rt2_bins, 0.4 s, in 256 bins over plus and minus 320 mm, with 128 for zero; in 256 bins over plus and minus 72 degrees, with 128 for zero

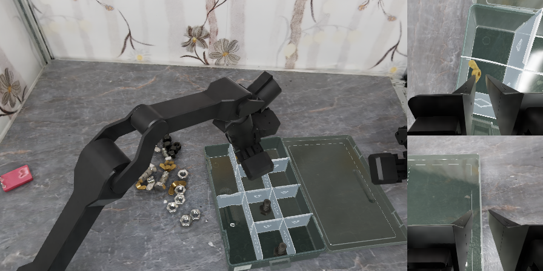R 345 -380 65, 47 24 -85, 23 -96 -14, 22. L 387 -65 43, 23 -22 -95, -89 -44 -11, 15. Camera -120 2 701, 64 5 -76, 8 -100 0

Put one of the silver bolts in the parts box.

0 128 128 128 128 128 128 188 128 128 136 128 128 128 209
